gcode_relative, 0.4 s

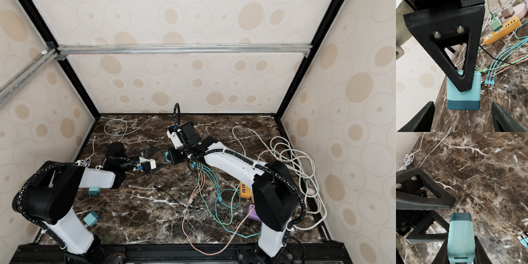R 343 48 157, 31 59 -74, 55 -75 -37, 26. L 349 89 141, 31 -94 -13, -69 -12 -71, 68. Camera -60 -58 798, 64 -1 -77, -1 -100 0

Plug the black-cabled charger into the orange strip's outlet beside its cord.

T1 G91 G1 X-7.4 Y-47.3 Z27.7 A-3.4 B-3.9 C-9.1 S0.0
T2 G91 G1 X-14.7 Y52.2 Z23.4 A0.0 B-0.6 C0.0 S69.8
